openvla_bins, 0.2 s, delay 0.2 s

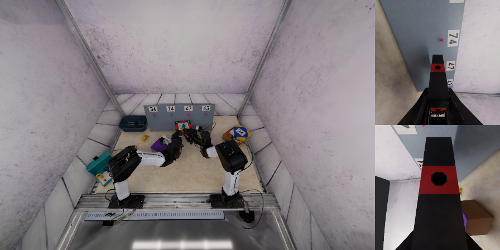R -22 50 896, -80 -44 41, -5 73 68, 30. L -68 60 882, 5 -67 74, 3 -74 -68, 30. Camera 893, 0 -66 -75

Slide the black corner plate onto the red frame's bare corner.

129 128 128 128 128 128 0 129 126 129 128 128 129 67
